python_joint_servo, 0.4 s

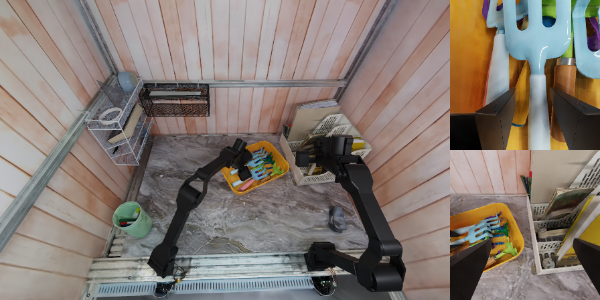R joints 0 68 74 -44 -1 -1, 349 -306 293, 79 1 -62, 1 -100 0, 86. L joints -35 138 114 -35 7 32, 467 -47 38, 35 -39 -85, -90 -40 -19, 36. Camera -111 67 892, 63 -2 -77, -2 -100 0
right.servo_j([-0.008, 1.193, 1.293, -0.765, -0.013, -0.012])
right.gripper.move(0.086)
left.servo_j([-0.616, 2.410, 1.982, -0.612, 0.116, 0.561])
left.gripper.move(0.036)

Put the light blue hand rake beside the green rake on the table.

left.servo_j([-0.614, 2.425, 1.996, -0.632, 0.119, 0.560])
left.gripper.move(0.035)
